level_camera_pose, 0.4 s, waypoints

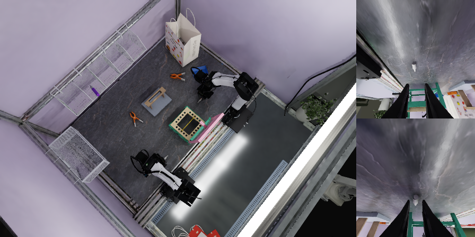R 167 1476 554, -21 95 -23, 75 0 -67, 23. L -97 1424 130, 22 93 28, -71 -4 70, 28. Camera 1498, 0 96 27, 100 0 0
R542869389479595477575500433023 L476856282522593528429496570028

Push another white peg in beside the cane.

R542869388479595477575500433022 L475855280521595523425501566029
